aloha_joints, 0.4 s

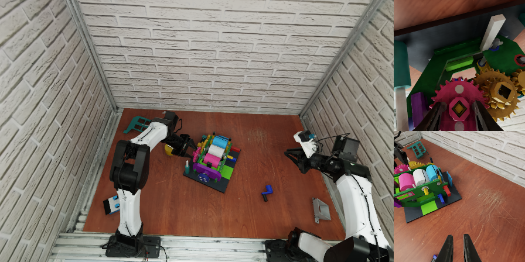R joints -20 65 59 -45 -47 -43, 305 -284 251, 64 54 -54, 64 -76 0, 15. L joints -13 117 89 -54 46 -75, 371 90 117, -7 -73 -68, 86 -39 32, 41. Camera -111 93 905, 61 -2 -79, 2 -100 4
[-0.233, 2.034, 1.548, -0.936, 0.805, -1.312, 0.44, -0.345, 1.135, 1.023, -0.784, -0.818, -0.757, 0.16]

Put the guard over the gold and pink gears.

[-0.135, 2.039, 1.760, -1.191, 0.692, -1.202, 0.44, -0.345, 1.135, 1.023, -0.784, -0.818, -0.757, 0.16]
